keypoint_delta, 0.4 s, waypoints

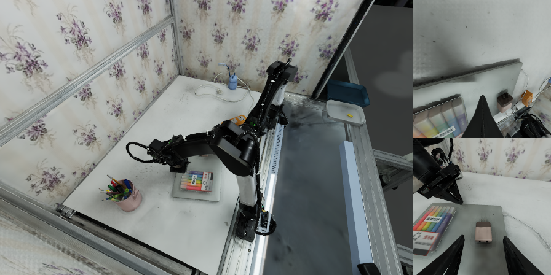R 20 681 516, -92 38 5, 5 -2 100, 65. L -115 714 440, 5 89 46, 8 -46 88, 0. Camera 770, 0 77 64, 100 0 0

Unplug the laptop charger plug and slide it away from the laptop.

R501493502498498495500501504 L500500500501500500501500500
